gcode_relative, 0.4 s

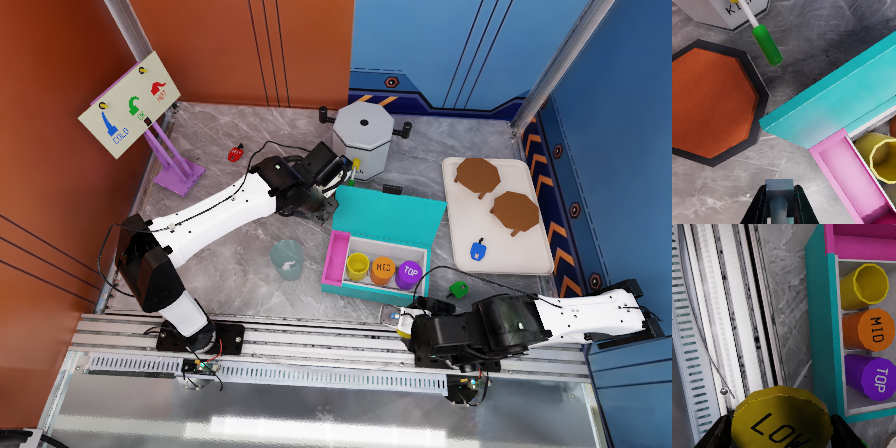R 28 -164 168, 26 41 -88, 96 -18 20, 58. L 285 34 184, 38 -22 -90, -63 -77 -8, 17. Camera -141 -9 913, 46 1 -89, 6 -100 2

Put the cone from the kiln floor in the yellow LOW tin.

T1 G91 G1 X-0.1 Y0.4 Z-0.5 A-0.1 B0.0 C0.0 S55.0
T2 G91 G1 X-32.4 Y-30.6 Z-11.8 A0.9 B-1.3 C-3.9 S14.2
